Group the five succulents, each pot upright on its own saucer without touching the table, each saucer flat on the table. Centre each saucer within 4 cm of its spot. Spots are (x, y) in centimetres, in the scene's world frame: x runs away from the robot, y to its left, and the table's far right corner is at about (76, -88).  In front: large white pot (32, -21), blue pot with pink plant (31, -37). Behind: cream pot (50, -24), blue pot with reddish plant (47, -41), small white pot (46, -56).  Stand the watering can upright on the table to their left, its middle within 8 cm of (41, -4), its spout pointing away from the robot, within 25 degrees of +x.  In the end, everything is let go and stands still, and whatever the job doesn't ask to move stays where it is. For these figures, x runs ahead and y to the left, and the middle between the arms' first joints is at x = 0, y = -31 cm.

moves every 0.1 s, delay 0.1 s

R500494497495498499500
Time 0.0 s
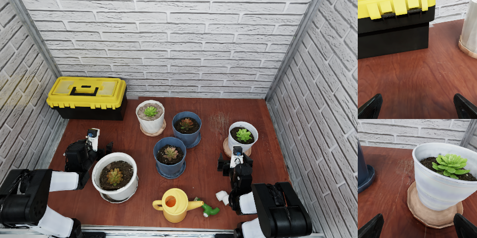C552 R566705362506528596600493496096 L415704378508542591599511487095

R500487494491496498500
R498476490485492496500
R498478487478489495500
R497494481468487494500
R495508477462486493500
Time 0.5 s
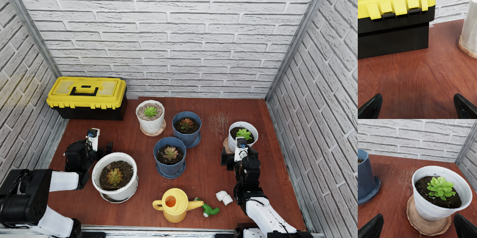C552 R567687362502531595599488502096 L415704378508542591599511487095

R494515478460486493500
R494511481462485494500
R497506488464485494484
R498503493466485495484
R498502500468485495474
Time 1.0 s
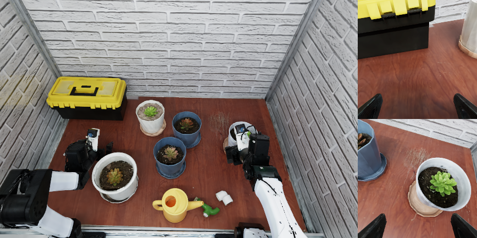C552 R567684361494563577597484520085 L415704378508542591599511487095

R499502503470485495482
R498504498478489497490
R499505497480490498482
R499504497482491498482
R500500504484492498491
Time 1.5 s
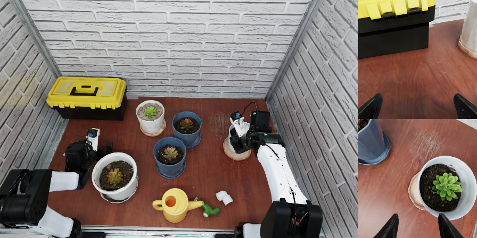C552 R568683367490584554592487538046 L415704378508542591599511487095

R501500504486493499500
R500501497489495500500
R500502496490496500489
R500501497491496500489
R501500501491496500493
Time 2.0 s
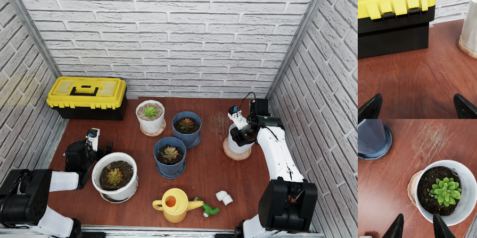C552 R569682371489589545589489544039 L415704378508542591599511487095

R501499502491496499500
R501500501490496499500
R501501497492497500500
R501502494494498500500
R501503491495499500500
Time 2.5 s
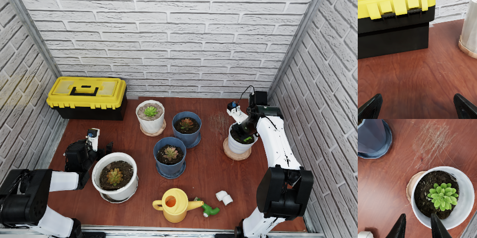C552 R569681374488592538587492548035 L415704378508542591599511487095

R501502493496500500500
R501501494496500500500
R501501494496500500500
R501501496
R501501498
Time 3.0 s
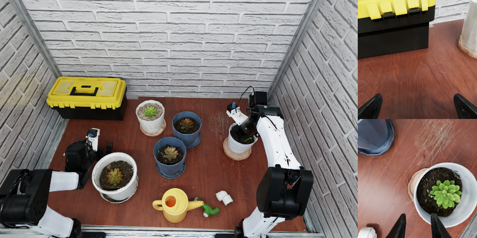C552 R569682372488593535587493549035 L415704378508542591599511487095

R501501499
hold
hold
hold
hold
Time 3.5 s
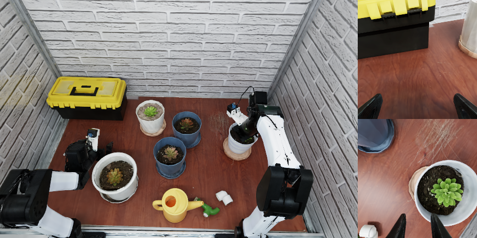C552 R569682372488593534587494549035 L415704378508542591599511487095

hold
R499509504
R497519506
R495526509
R494530508
R494526509
R494519508
R493516507
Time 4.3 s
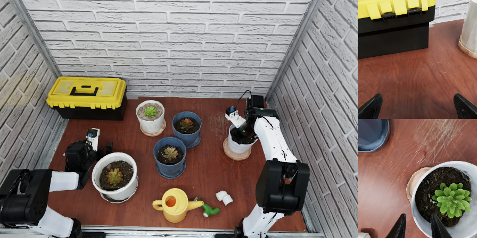C552 R569690374488594533587494549035 L415704378508542591599511487095

R493515505
R493515504
R493515504
R493515503
R493516502
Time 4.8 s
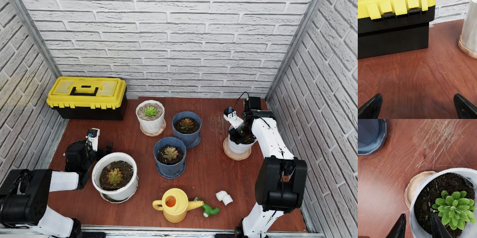C552 R568693376488593534587493549035 L415704378508542591599511487095

R493514501
R494510501500500501493
R494508500500500501493
R495507499
R495507498
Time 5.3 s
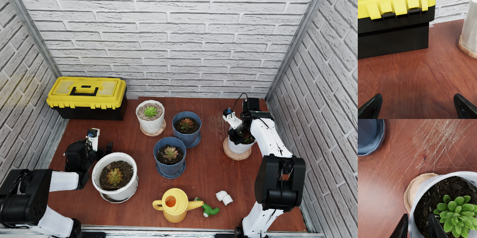C552 R568695377488593535587492549029 L415704378508542591599511487095

R495507498
R495506498
R496503500500501501472
R498501501501501500472
R499500500501500500489
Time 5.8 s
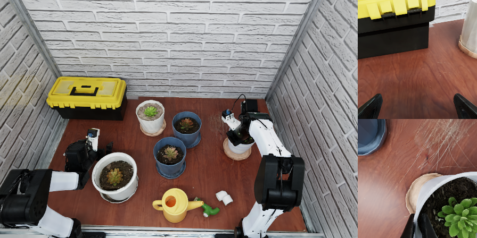C552 R567697377488593534587494549005 L415704378508542591599511487095

hold
hold
hold
hold
hold
hold
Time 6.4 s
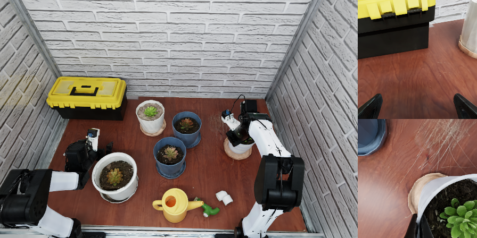C552 R567697377488593534587493549005 L415704378508542591599511487095

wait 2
R496497502500500502496
R492495503501500504496
R484495505501500504496
R475494508501500504496
R465494511501500504496
R460494513501500504496
R460495515501501504496
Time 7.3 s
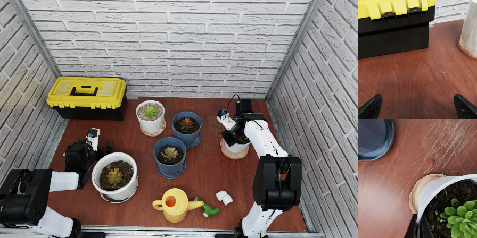C552 R559697378487593534586494550005 L415704378508542591599511487095

R463495516501502503496
R465495516501503503496
R467495516501503502496
R474495514501503502496
R479495513501502502496
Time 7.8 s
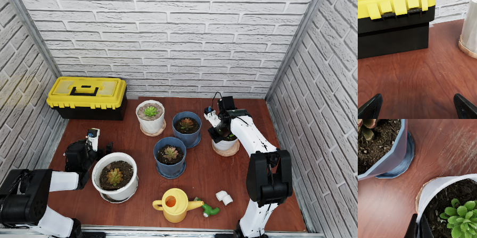C552 R546697381485593534586495550005 L415704378508542591599511487095

R483495511
R484496511
R484496510
R485496509
R488496508
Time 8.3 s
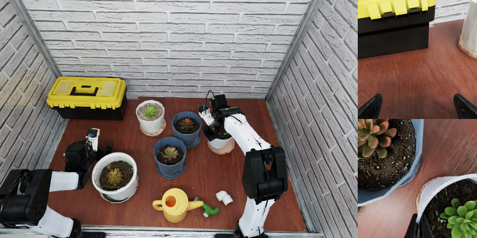C552 R541697383485593535587495549005 L415704378508542591599511487095

R488497508500501499496
R488499508500501498496
R488500507500501497496
R492500506
R495499505
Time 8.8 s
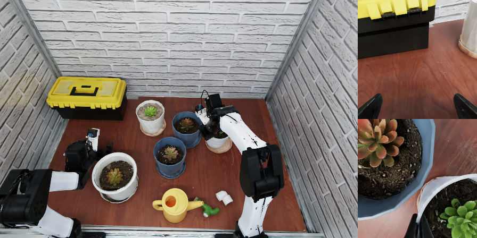C552 R538697384488593535587493549005 L415704378508542591599511487095

R496499505
R496499505
R496499505
R496499505
R497499504
R498499502
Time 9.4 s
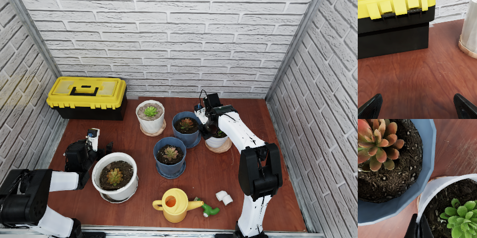C552 R538697385489593535587493548005 L415704378508542591599511487095

R499499501
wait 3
R499499501500499500526
R499499501500499500526
R500499500500499500519
R501500498
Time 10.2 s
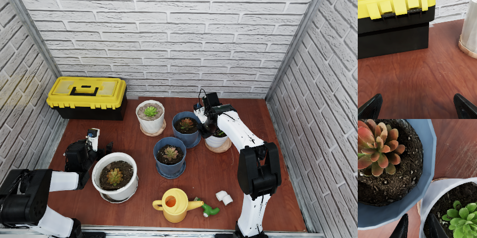C552 R537697386488593535587492548029 L415704378508542591599511487095

R502500498
R502501498
R502501498
R502500498
R502501498
R502501498
R502501498
R501500498
R501501498
R500501498
R501501498
R501501498
R501501498
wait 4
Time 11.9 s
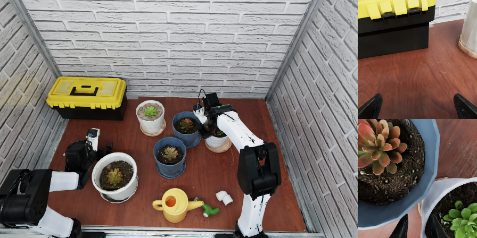C552 R537697385488593534587493549029 L415704378508542591599511487095

hold
R501487496
R502476492
R497462483500502501500
R490448478502504503500
R479453474502506505500
R469467471501508506500
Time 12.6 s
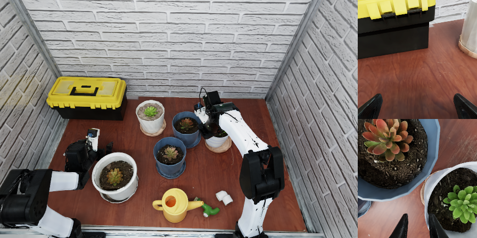C552 R536690380488594533587494548029 L415704378508542591599511487095

R468483473498509505500
R471492475497511505505
R476496477497512504505
R480495480498511503500
R484492484500510503500
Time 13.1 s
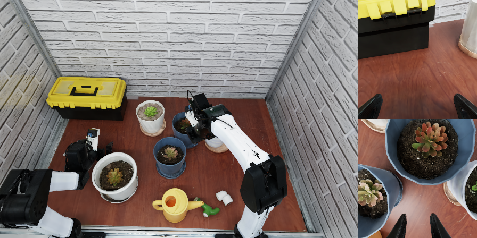C552 R523684369484594531590502543034 L415704378508542591599511487095

R490492490501509502500
R493493492501508501500
R494494494501507501500
R494495494501506501500
R495494494501505500500
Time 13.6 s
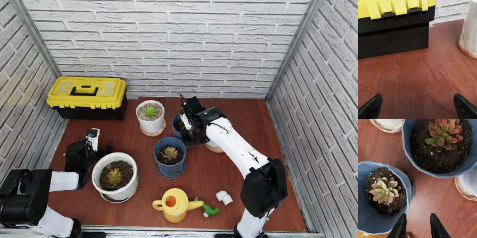C552 R517683364482594530593505537034 L415704378508542591599511487095

R495494495502505500500
R495493495502505500500
R495493495502505500500
R497494497502504500500
R499494499502503500500
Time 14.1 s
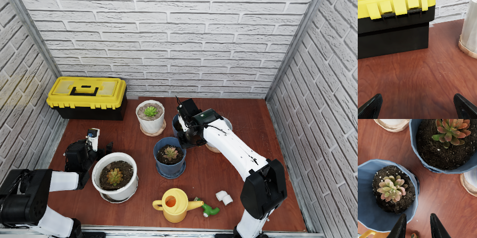C552 R514683362482594530594507534034 L415704378508542591599511487095

R502495501502503500500
R502495501503503499500
R502495501503502499500
R502495501503502499500
R501495502
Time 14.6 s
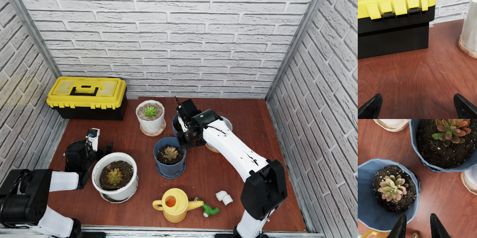C552 R515683361483594530594506533034 L415704378508542591599511487095

R500497502
R500499502
hold
hold
hold
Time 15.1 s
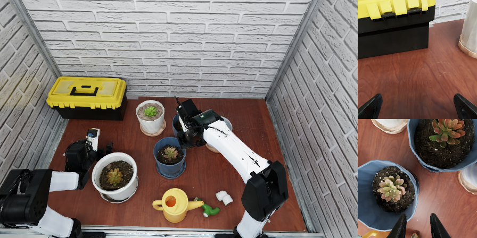C552 R515682361484593532595505532034 L415704378508542591599511487095

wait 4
R497509503
R495518506
R494526507
R493528508
R493527509
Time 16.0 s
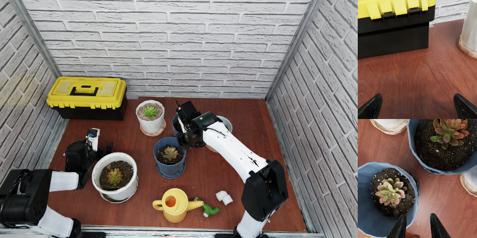C552 R514685362483593533595506532034 L415704378508542591599511487095

R494525508
R495522506
R495520505
R496520504
R496521504
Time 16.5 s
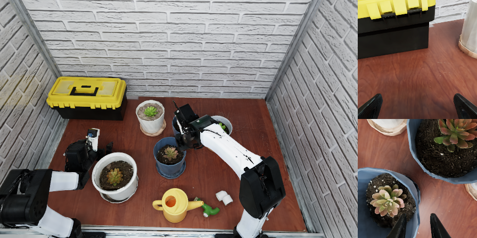C552 R512690365483592534594506532034 L415704378508542591599511487095

R497521503497500499500
R497521503
R498518502
R499516501497500499495
R499513500497500499495
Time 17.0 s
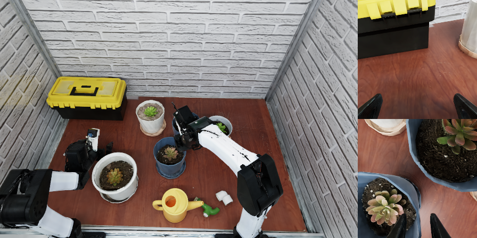C552 R512693366483592534594506532033 L415704378508542591599511487095

R500513500497500499500
R500513499497500499500
R500513499497500499500
R500512499497500499500
R500507499498500499471
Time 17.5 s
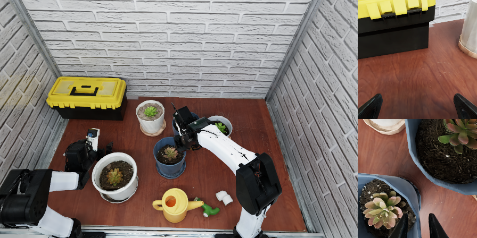C552 R511696366483593533594506532030 L415704378508542591599511487095

R500502500499500500471
R500499500500501500489
hold
hold
hold
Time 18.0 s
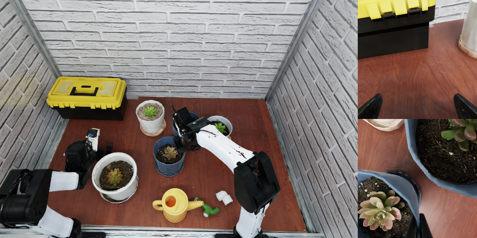C552 R511697366483593532595506532004 L415704378508542591599511487095

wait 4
R504497498499500499497
R507495496499499497497
R513495493498499497497
R519494490498499496497
R518494490499500497497
R520495488499499497497
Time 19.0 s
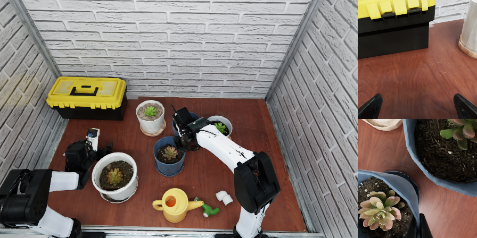C552 R512697365484594532595505532004 L415704378508542591599511487095

R521495488
R520495489
R518496490
R516496491
R515498491500498501497
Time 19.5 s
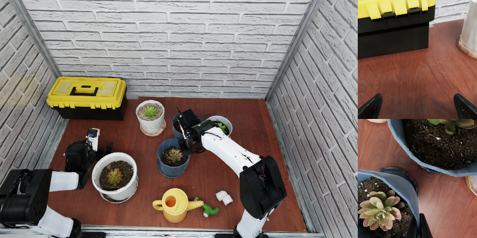C552 R517697362486594531595504531004 L415704378508542591599511487095

R514500491501498502497
R512500492501498503497
R509499494
R506499496
R505499497
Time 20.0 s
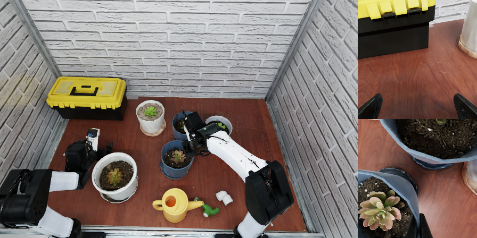C552 R520697361484593533595505531004 L415704378508542591599511487095

R504499497
R504499497
R504499497
R503499498
R501499498
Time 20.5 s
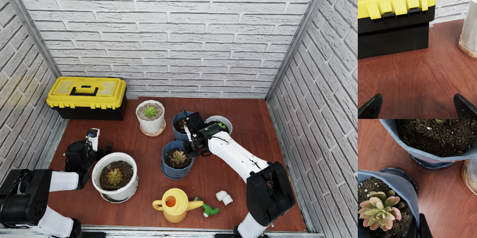C552 R521697360483593533594506532004 L415704378508542591599511487095

hold
hold
hold
hold
R500499499500501500528
R500499500500501500528
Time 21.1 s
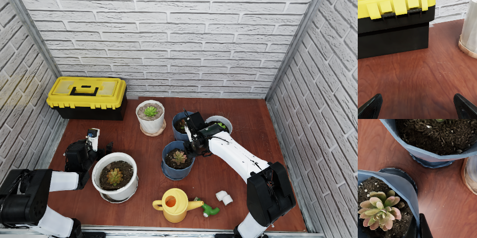C552 R521697360483593532594506533011 L415704378508542591599511487095

R500500500500501500520
hold
R498500502
R498500502
R498500502
R499500503
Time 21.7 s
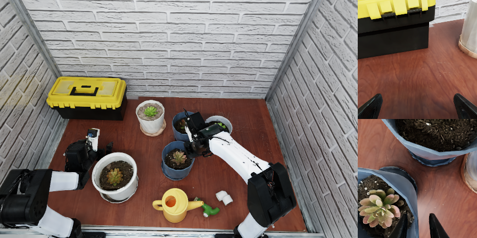C552 R522697359484593532594506532031 L415704378508542591599511487095

R499500503
R499500503
R499500502
R499500502
R499500502
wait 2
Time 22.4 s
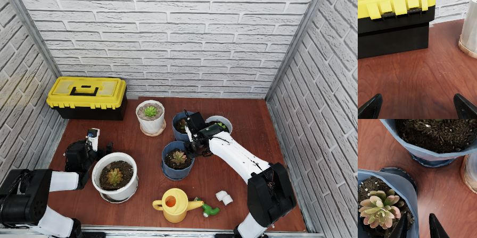C552 R521697360483593532595506532031 L415704378508542591599511487095

hold
R502486496
R505472491
R490461485500495500500
R475453481502491501500
R463464480502487501505
R459478479501486501505
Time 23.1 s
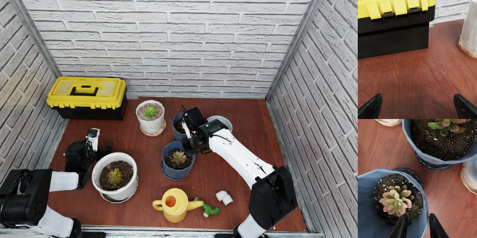C552 R516687358480592533593507537032 L415704378508542591599511487095

R462490482501487500500
R474496489500491499500
R471498492500491499500
R467497493501490499500
R458494491502487500500
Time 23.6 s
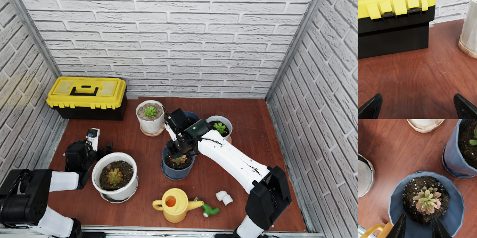C552 R502682354473591532586507551035 L415704378508542591599511487095

R468495492501490499500
R469495494502490499506
R467495494502489499506
R460494491502486499500
R469497492502488499500
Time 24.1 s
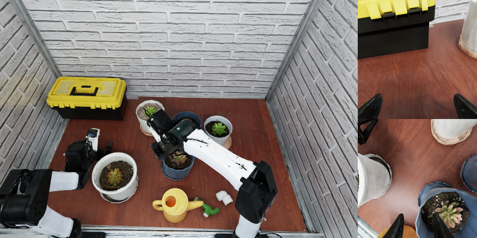C552 R486680352467589531578507562040 L415704378508542591599511487095

R470497491502488499500
R470497492502489499500
R465495492502488500500
R468497491501488499500
R481500493500491498500
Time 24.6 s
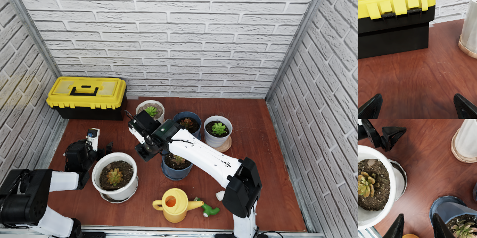C552 R471677350461587529568506573040 L415704378508542591599511487095

R486500494500493498505
R487501493500493498505
R485500492500493498500
R486501492500493499500
R489501493499494498500
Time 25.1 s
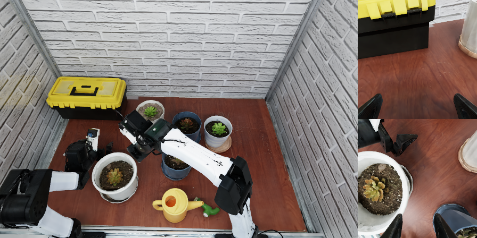C552 R466676349460587528564505576044 L415704378508542591599511487095

R491502494499494498500
R489501494500494499500
R489502492499494499500
R491502492499495499500
R493502494499496499500
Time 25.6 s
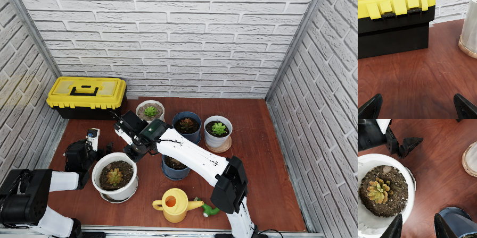C552 R462676349459587528561504579044 L415704378508542591599511487095

R496502495499496499500
R497502495499497499500
R497502495499497499500
R497502495499497499500
R498502496499497499500
R499502497
R500501498
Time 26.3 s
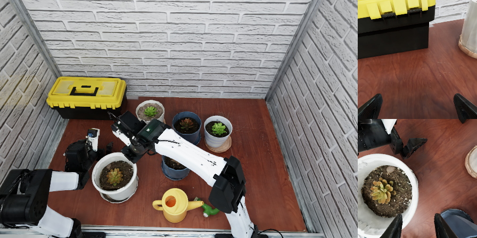C552 R461676348459587526559504580044 L415704378508542591599511487095

hold
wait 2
R495511502
R490521505
R486530507
R485534508
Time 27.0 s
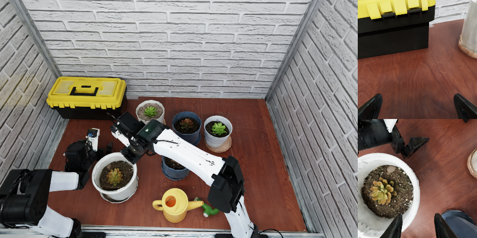C552 R459680348459588525558504581044 L415704378508542591599511487095

R487531507
R489521506
R491515505
R492513505
R493514505
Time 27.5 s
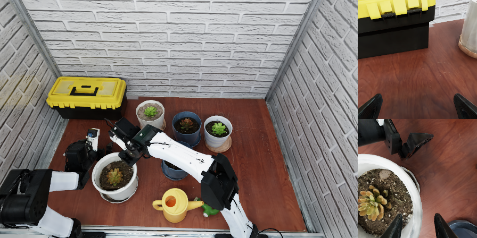C552 R456687350459588525558504581045 L415704378508542591599511487095

R495516504
R496517503
R496516503
R496515503
R497513503
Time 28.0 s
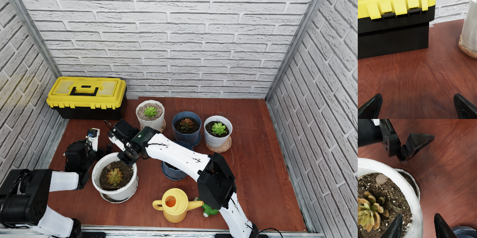C552 R454691351459588525558504581045 L415704378508542591599511487095

R498510502500501500492
R499508501500501500492
R500507501500501500494
R500507501
R500507501
